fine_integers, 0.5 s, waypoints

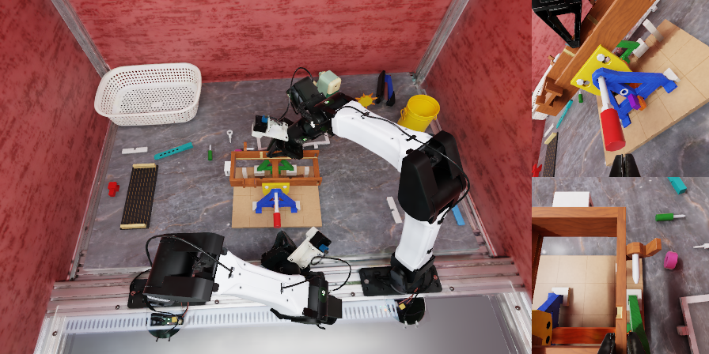R 327 15 149, 3 65 -76, 100 -5 0, 7. L 96 1 121, 92 3 -38, -27 -65 -71, 0. Camera -133 34 831, 49 0 -87, -5 -100 -2
32700,1465,14866,-18553,-17714,-6948,721,9647,90,12116,-20668,9314,-13642,0

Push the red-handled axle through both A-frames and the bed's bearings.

32701,1466,14867,-18555,-17712,-6944,0,9585,1058,11232,-20295,9525,-12819,0
